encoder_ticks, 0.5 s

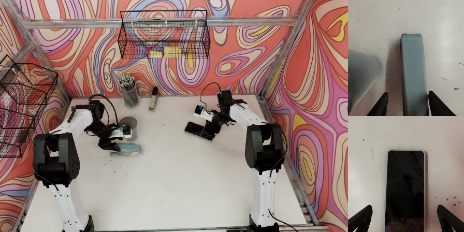R joints 7 128 102 -48 -26 -55, 479 -172 49, 20 46 -86, 91 -42 -1, 92. L joints 1 116 90 -65 25 92, 381 242 67, 0 -42 -91, -100 0 0, 55. Camera -103 -13 864, 63 0 -78, -1 -100 -1
2131,3501,3204,1503,1756,1422,92,2060,3368,3075,1310,2333,3093,55

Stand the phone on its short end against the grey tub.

2131,3501,3204,1503,1756,1422,92,2042,3277,3057,1264,2339,2842,56
